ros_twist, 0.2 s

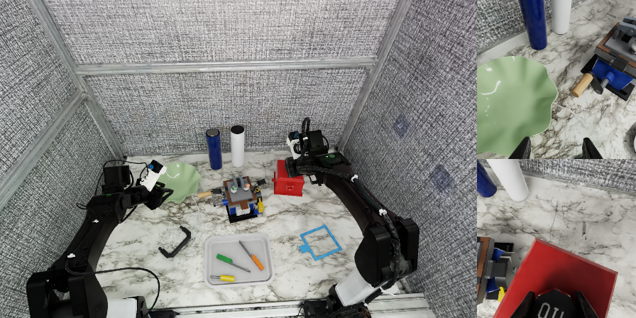R 431 -215 241, 65 17 -74, 23 -97 -2, 32. L 370 243 212, 61 -53 -59, -65 -76 2, 42. Camera -124 6 885, 68 -3 -73, -5 -100 -1

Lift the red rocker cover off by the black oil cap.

right_twist: {linear: {x: 0.009, y: -0.074, z: -0.133}, angular: {x: -0.04, y: 0.04, z: -0.20}}
right_gripper: {position: 0.000}
left_twist: {linear: {x: 0.000, y: 0.000, z: 0.000}, angular: {x: 0.00, y: 0.00, z: 0.00}}
left_gripper: {position: 0.041}
